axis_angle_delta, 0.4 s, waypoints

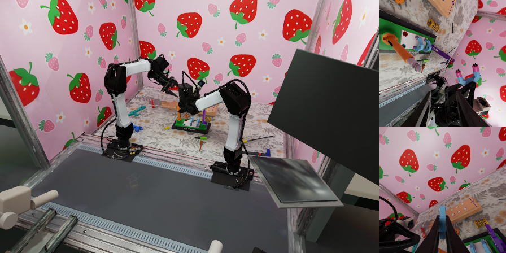R 296 -9 268, 100 0 -4, -2 -82 -58, 12. L 290 85 243, 4 -81 -59, 43 -51 74, 45. Camera -871 -350 872, 78 25 -58, 30 -95 0

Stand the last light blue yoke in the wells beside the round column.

right position: -1.1 1.9 -5.4; rotation: -0.74 0.56 0.38 18.9; gripper: 0.0
left position: -2.0 4.1 -2.1; rotation: 0.10 -0.91 -0.40 33.4; gripper: 4.5
